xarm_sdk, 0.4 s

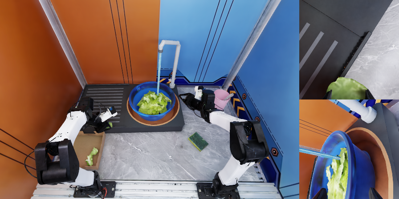R 479 -171 169, 73 58 -36, 5 -58 -82, 51. L 303 279 124, 27 -37 -89, -82 -58 0, 37. Camera -121 31 860, 65 1 -76, 1 -100 0
right.set_servo_cartesian([479.4, -170.7, 169.1, -114.1, -26.7, -40.4])
right.set_gripper_position(466)
left.set_servo_cartesian([302.9, 278.7, 124.1, -179.7, -27.4, -54.9])
left.set_gripper_position(333)

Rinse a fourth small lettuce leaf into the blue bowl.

right.set_servo_cartesian([479.3, -170.5, 168.9, -114.1, -26.6, -40.3])
right.set_gripper_position(467)
left.set_servo_cartesian([345.7, 237.1, 149.6, -180.2, -29.7, -50.2])
left.set_gripper_position(313)
